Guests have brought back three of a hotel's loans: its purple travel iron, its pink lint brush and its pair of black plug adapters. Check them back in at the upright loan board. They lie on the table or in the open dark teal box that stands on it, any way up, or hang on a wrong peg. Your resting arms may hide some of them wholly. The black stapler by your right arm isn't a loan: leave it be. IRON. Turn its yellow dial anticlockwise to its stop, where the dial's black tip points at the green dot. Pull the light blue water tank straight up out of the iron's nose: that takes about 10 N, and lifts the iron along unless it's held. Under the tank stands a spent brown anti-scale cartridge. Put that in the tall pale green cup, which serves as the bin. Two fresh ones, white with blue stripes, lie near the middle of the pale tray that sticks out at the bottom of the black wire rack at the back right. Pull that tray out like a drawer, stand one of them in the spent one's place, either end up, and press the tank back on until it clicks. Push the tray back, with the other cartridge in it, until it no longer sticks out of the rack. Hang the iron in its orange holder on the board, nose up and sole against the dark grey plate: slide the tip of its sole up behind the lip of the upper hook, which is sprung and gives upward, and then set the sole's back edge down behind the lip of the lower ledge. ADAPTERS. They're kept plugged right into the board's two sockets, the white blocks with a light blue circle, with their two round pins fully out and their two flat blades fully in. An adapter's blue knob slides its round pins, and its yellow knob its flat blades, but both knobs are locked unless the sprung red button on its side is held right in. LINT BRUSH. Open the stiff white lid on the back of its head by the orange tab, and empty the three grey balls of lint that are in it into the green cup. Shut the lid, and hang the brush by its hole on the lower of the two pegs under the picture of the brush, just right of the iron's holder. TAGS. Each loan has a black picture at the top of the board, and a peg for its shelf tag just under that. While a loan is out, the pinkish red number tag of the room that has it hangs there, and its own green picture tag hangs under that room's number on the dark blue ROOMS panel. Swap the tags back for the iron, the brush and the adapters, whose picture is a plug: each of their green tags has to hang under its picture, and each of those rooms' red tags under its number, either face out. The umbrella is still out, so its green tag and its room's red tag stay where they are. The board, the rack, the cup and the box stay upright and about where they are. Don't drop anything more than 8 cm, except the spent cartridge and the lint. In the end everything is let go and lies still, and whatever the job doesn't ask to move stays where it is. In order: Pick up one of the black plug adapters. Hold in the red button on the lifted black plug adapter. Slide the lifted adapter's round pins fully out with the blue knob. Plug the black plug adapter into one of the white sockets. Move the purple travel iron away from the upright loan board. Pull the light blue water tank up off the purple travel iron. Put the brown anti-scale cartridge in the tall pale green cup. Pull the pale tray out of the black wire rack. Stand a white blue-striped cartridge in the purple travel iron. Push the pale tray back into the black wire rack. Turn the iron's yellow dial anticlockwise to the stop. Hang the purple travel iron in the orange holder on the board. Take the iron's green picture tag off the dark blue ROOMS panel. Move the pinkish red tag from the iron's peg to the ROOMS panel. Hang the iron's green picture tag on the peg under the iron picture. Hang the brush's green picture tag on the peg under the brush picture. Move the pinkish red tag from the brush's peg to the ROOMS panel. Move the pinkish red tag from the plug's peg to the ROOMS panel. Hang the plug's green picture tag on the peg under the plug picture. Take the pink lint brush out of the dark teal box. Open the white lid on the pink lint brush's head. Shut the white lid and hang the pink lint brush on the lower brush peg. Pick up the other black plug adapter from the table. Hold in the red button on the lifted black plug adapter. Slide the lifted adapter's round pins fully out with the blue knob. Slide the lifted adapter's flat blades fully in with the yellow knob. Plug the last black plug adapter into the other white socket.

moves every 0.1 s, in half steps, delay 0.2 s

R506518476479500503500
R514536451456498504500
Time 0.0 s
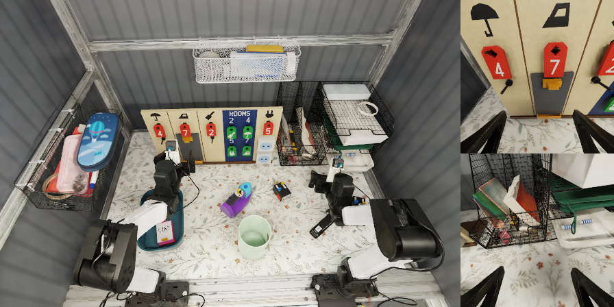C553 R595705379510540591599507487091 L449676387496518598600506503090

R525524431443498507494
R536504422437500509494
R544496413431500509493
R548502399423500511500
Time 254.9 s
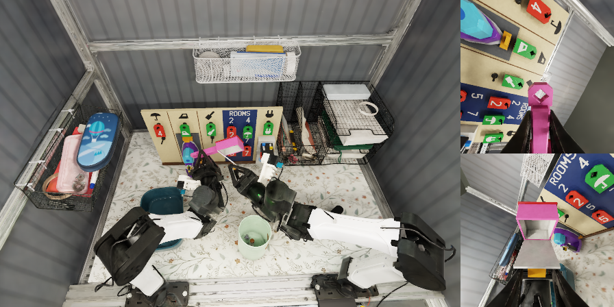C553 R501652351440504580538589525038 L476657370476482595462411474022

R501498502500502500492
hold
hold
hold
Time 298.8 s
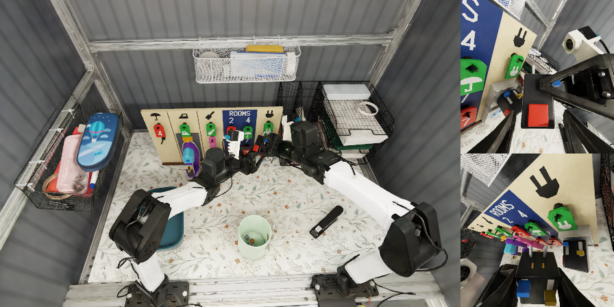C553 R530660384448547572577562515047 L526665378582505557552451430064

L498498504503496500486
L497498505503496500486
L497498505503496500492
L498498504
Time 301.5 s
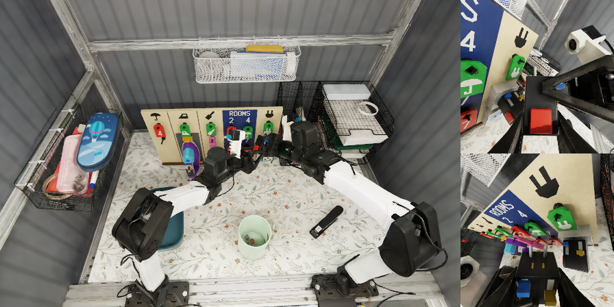C553 R530661384448547572577562515063 L526666379581507558553452431038

R507498489 L500486500505498496490
R513496478496500498500 L498486501505498496490
R526484457 L500486500505500496490
R539468441 L500486500505500496490
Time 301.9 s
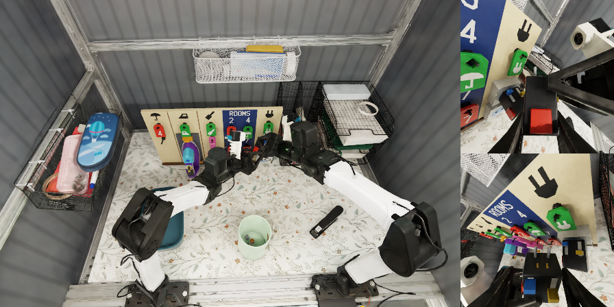C553 R531661384449548572577562514063 L526667379581508558554451432038

R539464441 L500484500505500493490
R532474452500498500500 L500482500504500492490
R522502471 L489488493490496479490
R514520483495500497500 L478498487476492468490
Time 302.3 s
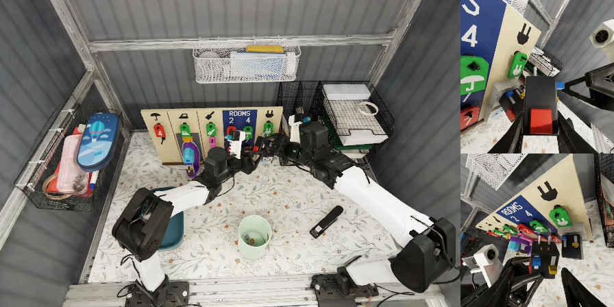C553 R535652376449544573576563516063 L526665379581505559554452431038

R508524488493498495500 L460528463451486445490
R507520489495498497500 L447552440429482426490
R505514490 L466570435422482417490
R505512490 L492568447425482414490
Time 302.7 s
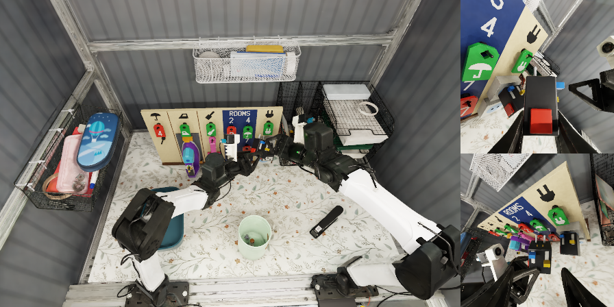C553 R536653375449546573577562515063 L522673375578504563548431446038

R505510493 L521566482439486426490
R503506495 L535588510447488440490
R503500497 L535596535454490455490
L539578549463490460490
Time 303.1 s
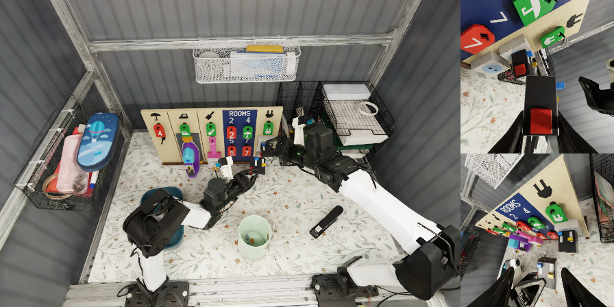C553 R537655375449547572577562514063 L525689368574503568524405478038

L542556556473490462490
L544556555476492465490
L538554541479494473490
L529550531484498482490
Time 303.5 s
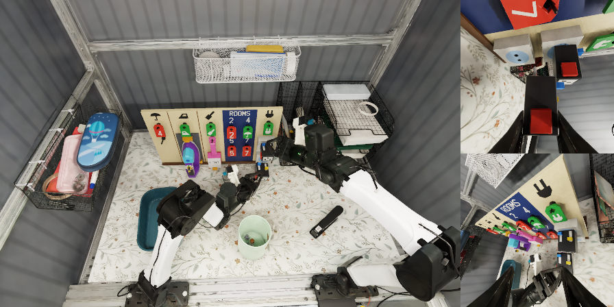C553 R537654374449547572577562514063 L532703377571503571509401495038

L514530514488498489490
L507512505494500492490
L502504499496500495490
L502504496
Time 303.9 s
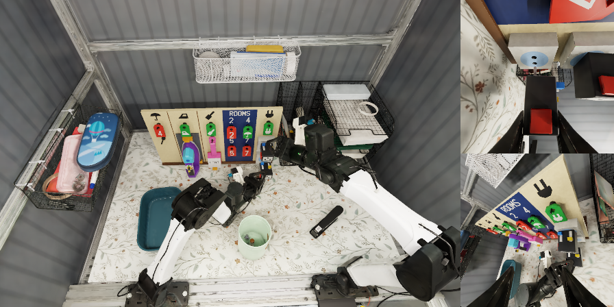C553 R537654374449547572577562515063 L535709381570503572503400501038

L502504496
L502504496
L500506497
L500506497
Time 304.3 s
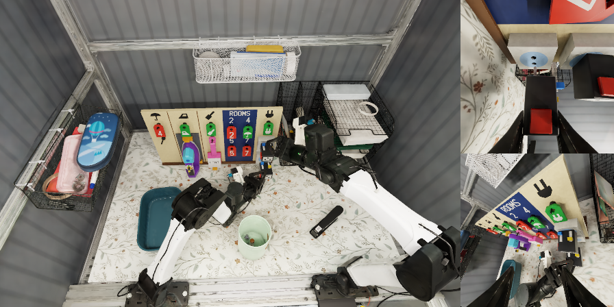C553 R537654374449547572577562515063 L535709381570502572502400501038

L499506498
L499506498
L499506498
L499506498
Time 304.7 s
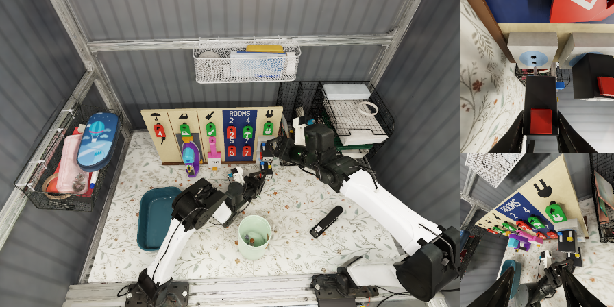C553 R537654374449547572577562515063 L535709381570502572501400502038

L499504498
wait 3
L500504503
L500504506498502501490
L499504511
L498504520500504500490
L497502524
L496502527
L494500521
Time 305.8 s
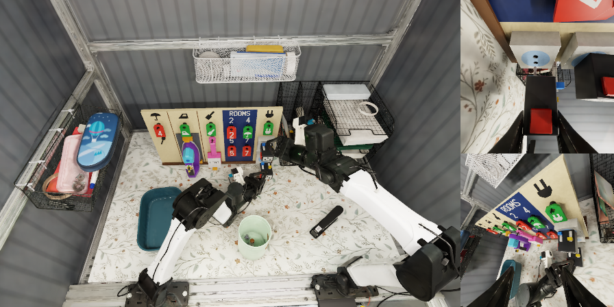C553 R537654374449547572577562515063 L536709382570502571501400502038

L497500515
L499506508
L501506507
L499506508
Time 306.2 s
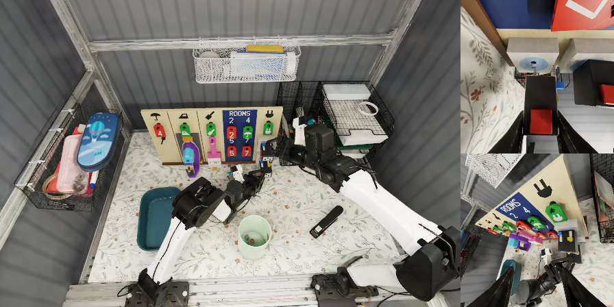C553 R537654374449547572577562515063 L535709384571501571500400501038

L499506508
L498506507
L497504505
L498504501
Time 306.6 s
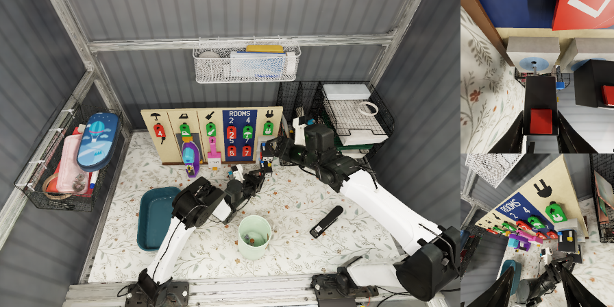C553 R537654374449547572577562514063 L535709384571501570501400501038

hold
hold
hold
hold
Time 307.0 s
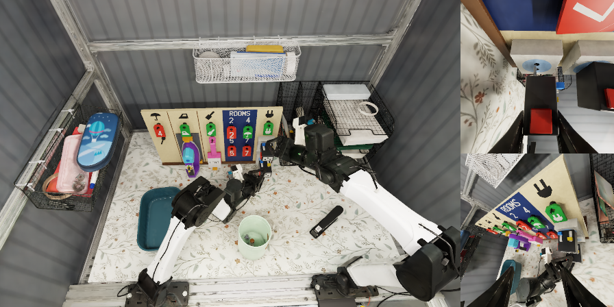C553 R537654374449547572577562514063 L535710385571503570501400502038

L501496502
L501496502
L501496502
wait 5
L498498501
L498498504502502499490
L495498507
L495498510
L495502510
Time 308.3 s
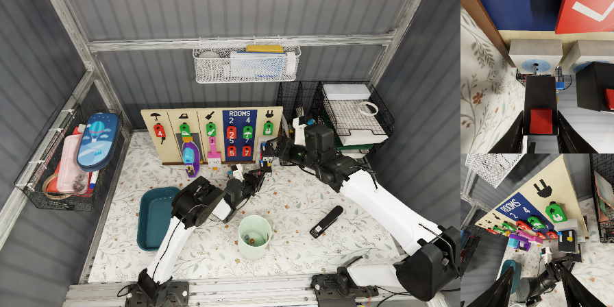C553 R537654374449547572577562514063 L535709385571502570501400502038

L499504508
L501506507
L501506510502498499490
L499506508
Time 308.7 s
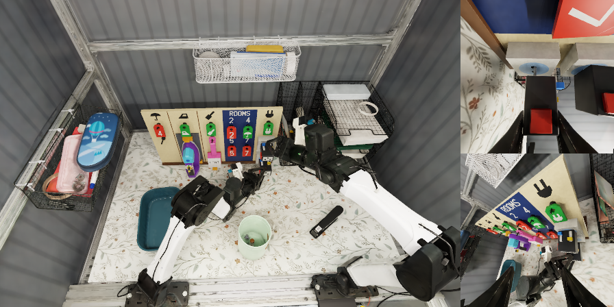C553 R537654374449547572577562514063 L535709386572501569501400501038

L499506508
L498502507
L498502507
L497502505
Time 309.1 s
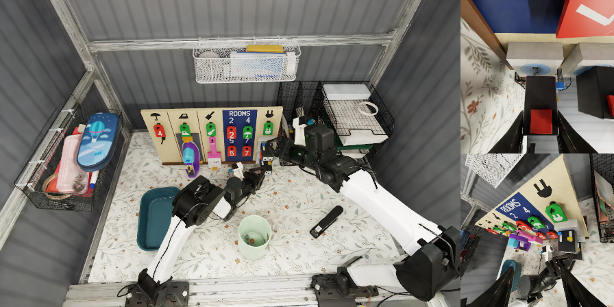C553 R537654374449547572577562514063 L535709387572501569500400501038

L497504503
L497502503
L497502503
L497504503
L497502503
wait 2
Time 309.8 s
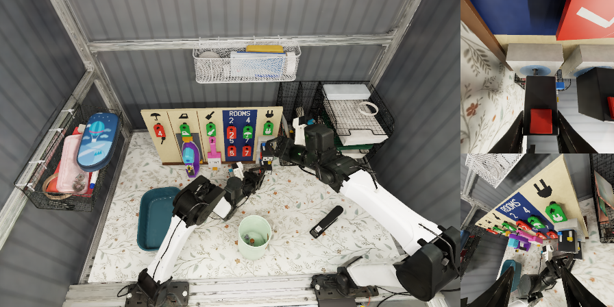C553 R537654374449547572577562514063 L535709387572501570500400501038

hold
L497502503498502501490
L495504507495504504490
L495504512495504504490
L496502520495502504490
L498500523
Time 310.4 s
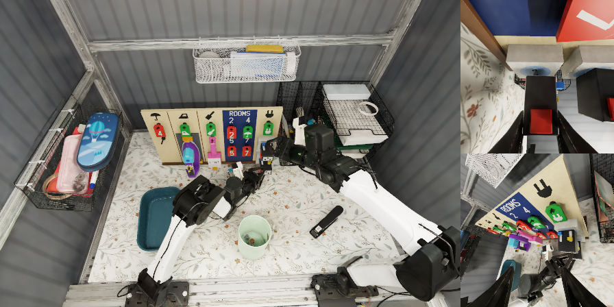C553 R537654374449547572577562514064 L535709388573501569500400501038

L499500524
L498500520
L499500511498498501490
L498498510
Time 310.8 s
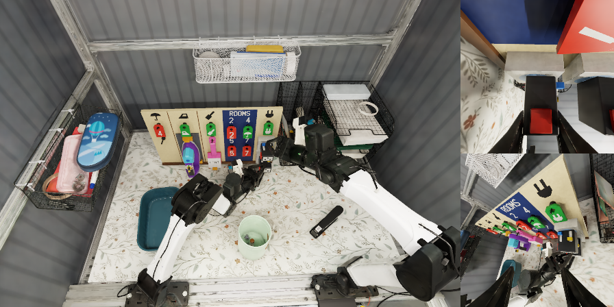C553 R537654374449547572577562514064 L535709390573502568501400502038

L498500510
L498500510
L498498510
L498500510
L498498510
L498498510
L498498510
L498500510
L496500508
L498498510
L498498510
L498500510
L496500508500498500517
L498498510500498500517
L498498510500498500516
L497506500
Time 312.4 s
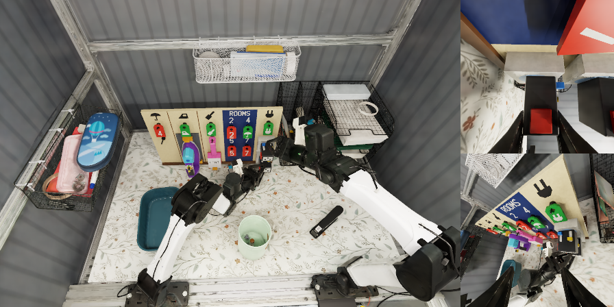C553 R537654374449547572577562514064 L535708392573501568500400501053

L502512490
L504510489
L504508489
L502506490
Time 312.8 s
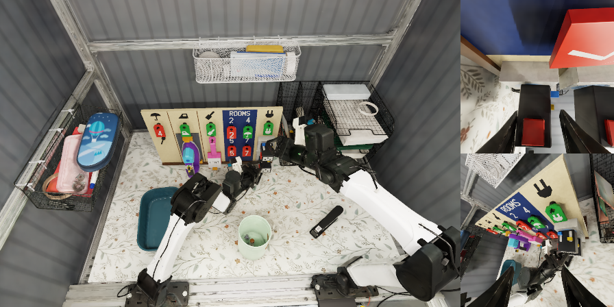C553 R537654374449547572577562514064 L534708393572501569500400501054

L494502484500500500500
L488496476
L478490458
L472476445506502495500
L476470450506502495500
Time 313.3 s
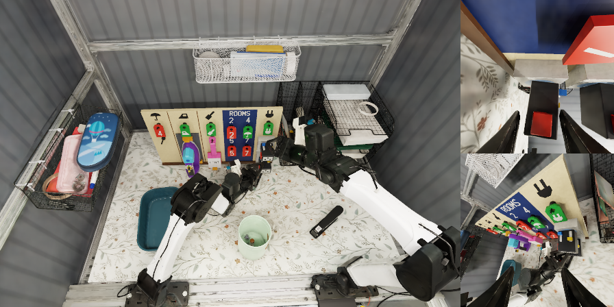C553 R537654374449547572577562514064 L532712390572504570502400504054

L483472459505502496500
L496464477506502495500
L505452488509502492500
L508450494510502494500
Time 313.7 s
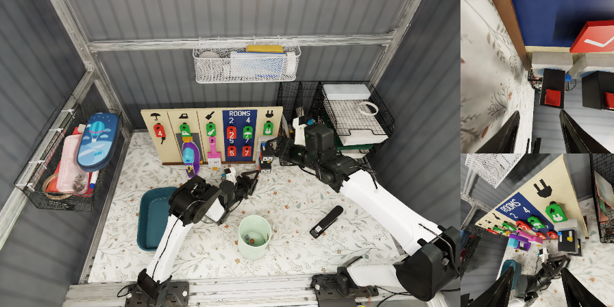C553 R537654374449547572577562514064 L527715383571507570504400507054

L509450495510502494500
L509450495509502492500
L509452495509502492500
L507458496508502494500
L503474497506502495500
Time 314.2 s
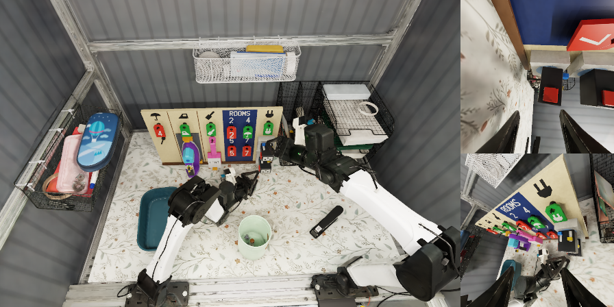C553 R537654374449547572577562514064 L528712383572506570503400505054

L500492497
hold
L499506498
L500506500
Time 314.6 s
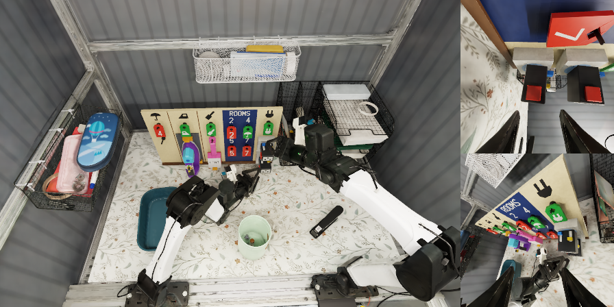C553 R537654374449547572577562514064 L528708383572501569500400502054

L500504500
L498504501
L498504501
L500504500
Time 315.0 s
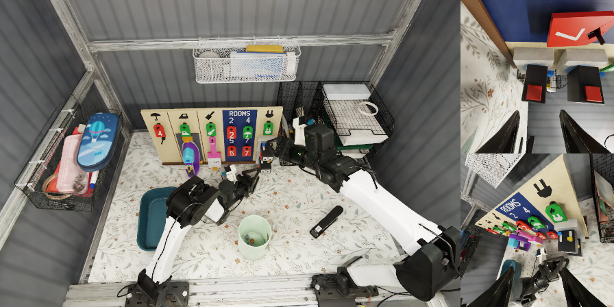C553 R537654374449547572577562514064 L528708383572502569500400502054

L500504500
L498504501
L498504501
L500504500
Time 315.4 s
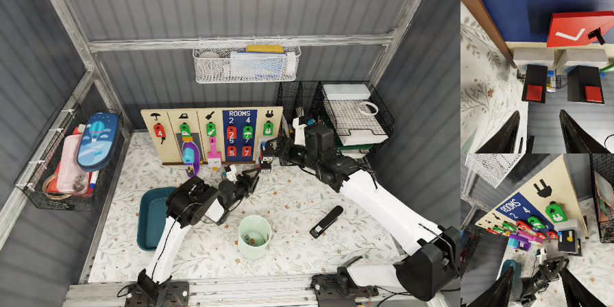C553 R537654374449547572577562514064 L528708383572502569500400502054

L500504500
L500504500
hold
L500504500
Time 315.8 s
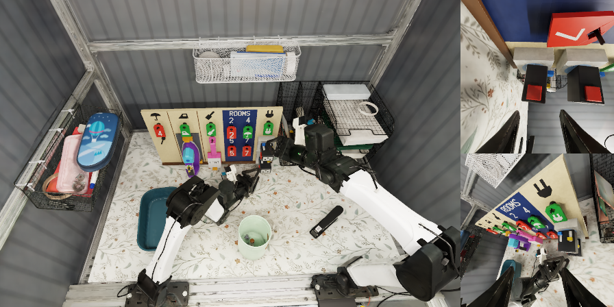C553 R537654374449547572577562514064 L528708383572502569500400502054

hold
L502504499
done
